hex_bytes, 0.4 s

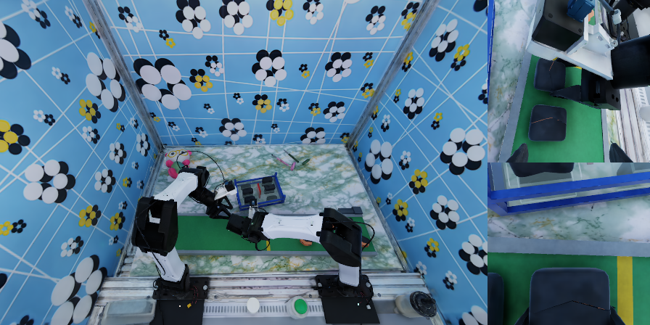R 45 839 335, 8 86 50, 100 -10 1, 52. L -66 751 357, 76 59 -26, 4 -45 -89, 65. Camera 893, -1 77 63, 100 1 0

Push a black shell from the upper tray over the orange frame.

7FB8008047F38078034DC7FE80A7FB8047F980749A
